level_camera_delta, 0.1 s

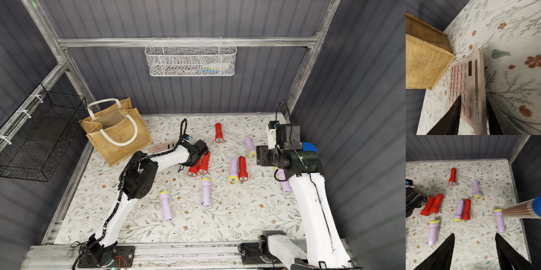R 232 607 407, -1 78 63, 100 0 1, 62. L -169 847 565, -60 58 55, 74 66 12, 38. Camera 872, -1 77 64, 100 1 0

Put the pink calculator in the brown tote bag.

R500500500500500500501 L502500502499500496499
